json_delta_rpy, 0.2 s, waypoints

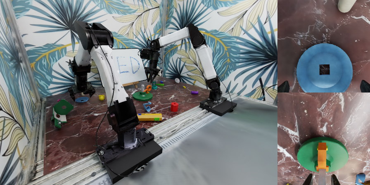R 351 -87 108, -5 24 -97, -98 -18 0, 24. L 496 346 34, 47 2 -88, 5 -100 0, 93. Camera -301 462 349, 77 -53 -36, -57 -82 0

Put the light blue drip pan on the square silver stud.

{"right": {"grip": 0.25}, "left": {"position": {"x": 9.6, "y": 0.4, "z": -3.5}, "rotation": {"roll": 0.3, "pitch": -1.5, "yaw": 0.0}}}
